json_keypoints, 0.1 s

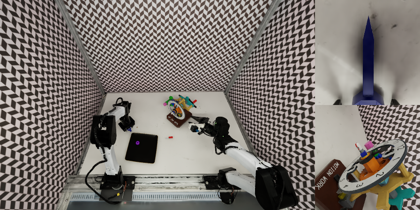R 315 -147 187, 68 70 -24, 52 -23 82, 37. L 352 289 15, 0 0 -100, 67 -75 0, 46. Camera -120 56 881, 63 1 -78, 0 -100 -2
{"right": {"points": [233.7, -230.5, 215.4, 300.0, -140.2, 163.7, 329.8, -153.4, 210.5]}, "left": {"points": [352.1, 289.0, 135.5, 374.0, 264.3, 15.4, 329.9, 313.6, 15.5]}}

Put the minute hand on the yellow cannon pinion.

{"right": {"points": [233.7, -230.6, 215.3, 300.1, -140.4, 163.7, 329.8, -153.5, 210.3]}, "left": {"points": [353.7, 288.9, 137.0, 375.5, 264.3, 16.9, 331.6, 313.4, 17.0]}}
